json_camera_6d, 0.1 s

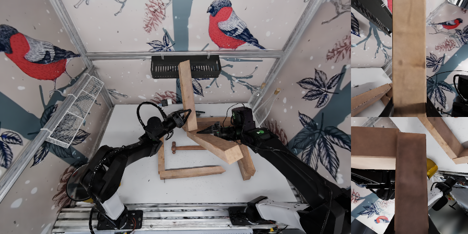R 110 84 603, -93 14 34, 19 98 12, 30. L 58 -27 675, 80 -57 20, 28 7 -96, 34. Camera 798, -1 -64 -77
{"right": {"position": [0.110, 0.084, 0.603], "rotation": [0.312, -0.174, 0.934, 0.186, 0.975, 0.119], "gripper": 0.030}, "left": {"position": [0.058, -0.027, 0.675], "rotation": [-0.530, -0.820, -0.215, 0.285, 0.066, -0.956], "gripper": 0.034}}

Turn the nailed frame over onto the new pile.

{"right": {"position": [0.110, 0.084, 0.613], "rotation": [0.322, -0.163, 0.932, 0.174, 0.978, 0.111], "gripper": 0.000}, "left": {"position": [0.059, -0.026, 0.674], "rotation": [-0.530, -0.820, -0.217, 0.278, 0.075, -0.958], "gripper": 0.074}}
